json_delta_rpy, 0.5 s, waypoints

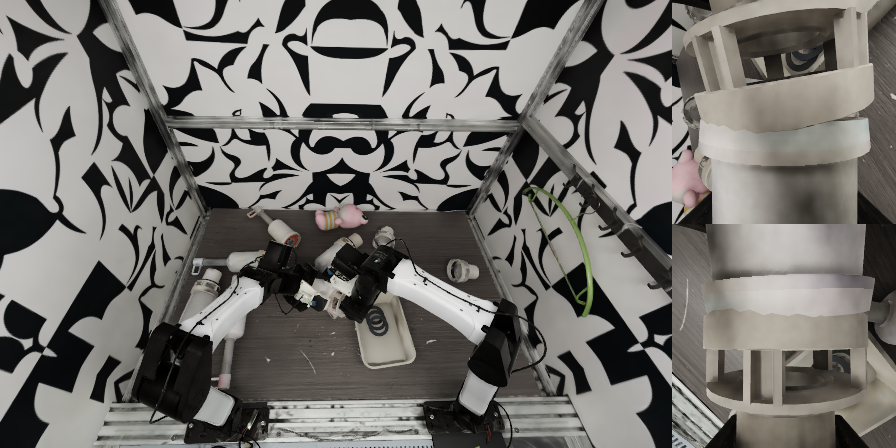R 237 -25 166, 7 11 -99, 81 -58 0, 52. L 308 76 140, 19 -71 -67, -66 42 -63, 72. Camera -91 66 900, 65 -5 -76, -3 -100 4

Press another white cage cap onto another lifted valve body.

{"right": {"position": {"x": 0.1, "y": 0.3, "z": -9.4}, "rotation": {"roll": 5.1, "pitch": -3.4, "yaw": 0.4}, "grip": 0.43}, "left": {"position": {"x": -5.1, "y": -5.9, "z": 4.1}, "rotation": {"roll": -1.9, "pitch": -0.7, "yaw": -1.5}, "grip": 0.66}}
